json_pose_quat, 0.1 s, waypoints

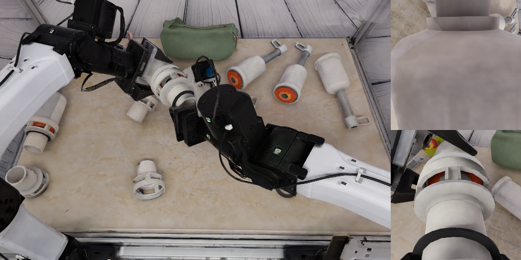R 294 26 247, 71 52 -48, 47 -85 -23, 63. L 398 98 227, 30 -65 -70, 58 -46 68, 72. Camera 5 1 695, 47 2 -88, 1 -100 -1
{"right": {"position": [0.294, 0.026, 0.247], "rotation": [0.219, -0.846, -0.158, -0.460], "gripper": 0.063}, "left": {"position": [0.398, 0.098, 0.227], "rotation": [0.389, 0.853, 0.346, 0.020], "gripper": 0.072}}

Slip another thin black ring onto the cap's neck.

{"right": {"position": [0.316, 0.038, 0.256], "rotation": [0.239, -0.803, -0.138, -0.528], "gripper": 0.047}, "left": {"position": [0.394, 0.091, 0.230], "rotation": [0.397, 0.853, 0.339, 0.000], "gripper": 0.054}}
